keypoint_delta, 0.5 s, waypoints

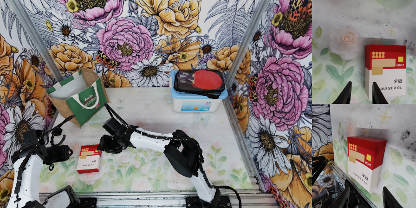R -262 779 367, -70 71 0, 71 70 12, 48. L -424 766 342, 13 88 46, 98 -18 7, 31. Camera 879, 0 76 65, 100 0 0

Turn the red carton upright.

R502510498501502490510506489 L500500500504499500496500500
